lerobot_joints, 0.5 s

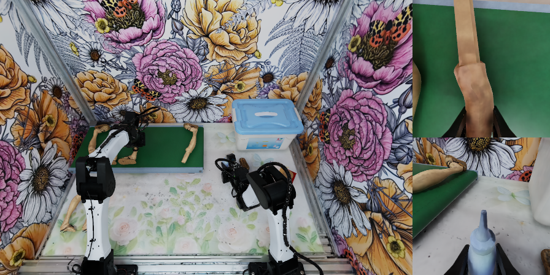R joints 18 124 38 71 0 0, 455 -149 40, 92 31 -24, 33 -95 1, 29. L joints -3 135 116 -44 -11 -8, 567 301 74, 46 15 -87, 14 -99 -10, 29. Camera -104 -49 901, 65 -1 -76, -1 -100 0
{"right_j1.pos": 17.9, "right_j2.pos": 123.7, "right_j3.pos": 38.3, "right_j4.pos": 70.8, "right_j5.pos": -0.1, "right_j6.pos": -0.1, "right_grip.pos": 31, "left_j1.pos": -3.2, "left_j2.pos": 135.2, "left_j3.pos": 115.9, "left_j4.pos": -43.6, "left_j5.pos": -10.7, "left_j6.pos": -7.8, "left_grip.pos": 31}

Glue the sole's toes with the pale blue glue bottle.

{"right_j1.pos": 18.0, "right_j2.pos": 125.8, "right_j3.pos": 39.3, "right_j4.pos": 73.7, "right_j5.pos": 0.0, "right_j6.pos": -0.3, "right_grip.pos": 28, "left_j1.pos": -2.9, "left_j2.pos": 136.3, "left_j3.pos": 115.6, "left_j4.pos": -41.8, "left_j5.pos": -11.5, "left_j6.pos": -8.0, "left_grip.pos": 0}
